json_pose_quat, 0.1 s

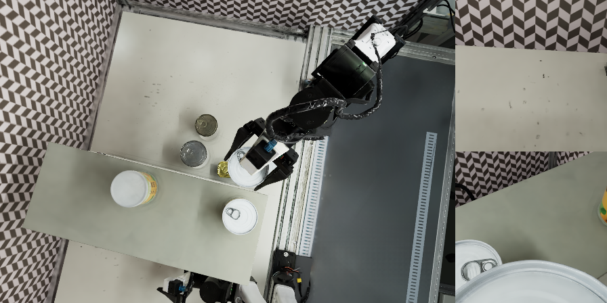R 208 -20 481, 53 74 -41, 81 -59 -1, 74. L 379 316 120, 98 9 -16, 9 -100 0, 95. Camera 232 4 1038, 3 -9 -100, -98 -18 -1
{"right": {"position": [0.208, -0.020, 0.481], "rotation": [0.249, -0.749, -0.380, -0.483], "gripper": 0.074}, "left": {"position": [0.379, 0.316, 0.120], "rotation": [0.029, -0.762, -0.033, -0.647], "gripper": 0.095}}

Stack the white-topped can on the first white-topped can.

{"right": {"position": [0.207, -0.021, 0.488], "rotation": [0.253, -0.742, -0.377, -0.493], "gripper": 0.033}, "left": {"position": [0.379, 0.316, 0.121], "rotation": [0.030, -0.761, -0.033, -0.647]}}
